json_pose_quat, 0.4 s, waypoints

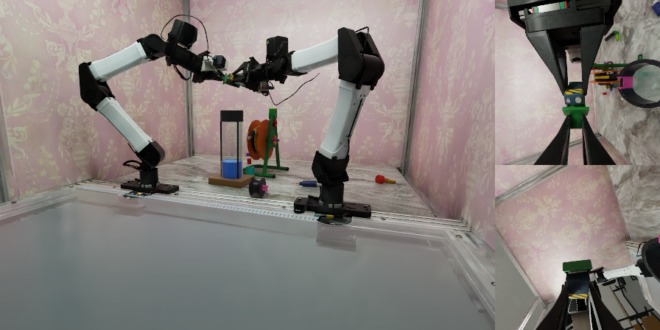R 198 68 385, 23 97 -10, -42 1 -91, 25. L 183 116 390, 82 -48 -32, -33 7 -94, 15. Camera -796 -343 273, 92 33 -19, 34 -94 0
{"right": {"position": [0.198, 0.068, 0.385], "rotation": [0.669, -0.702, 0.237, 0.063], "gripper": 0.025}, "left": {"position": [0.183, 0.116, 0.390], "rotation": [0.262, -0.439, 0.682, -0.523], "gripper": 0.015}}

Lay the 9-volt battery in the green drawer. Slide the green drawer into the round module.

{"right": {"position": [0.200, 0.067, 0.378], "rotation": [0.698, -0.681, 0.218, 0.025], "gripper": 0.000}, "left": {"position": [0.182, 0.115, 0.391], "rotation": [0.257, -0.435, 0.685, -0.524], "gripper": 0.000}}
